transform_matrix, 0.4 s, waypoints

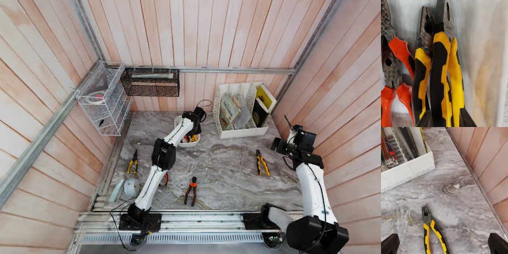R 303 -417 225, 68 -27 -68, -37 -93 0, 89. L 503 47 62, 35 0 -94, 16 -99 6, 26. Camera -121 73 892, 63 -1 -78, -1 -100 1
right matrix: 0.631 -0.374 0.680 0.303 -0.257 -0.928 -0.271 -0.417 0.732 -0.004 -0.681 0.225; gripper: 0.089
left matrix: 0.925 0.160 0.346 0.503 0.170 -0.985 0.000 0.047 0.341 0.059 -0.938 0.062; gripper: 0.026

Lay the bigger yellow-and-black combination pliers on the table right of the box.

right matrix: 0.632 -0.373 0.680 0.303 -0.258 -0.928 -0.269 -0.417 0.731 -0.005 -0.682 0.225; gripper: 0.090
left matrix: 0.926 0.167 0.339 0.505 0.172 -0.985 0.015 0.051 0.336 0.045 -0.941 0.055; gripper: 0.024
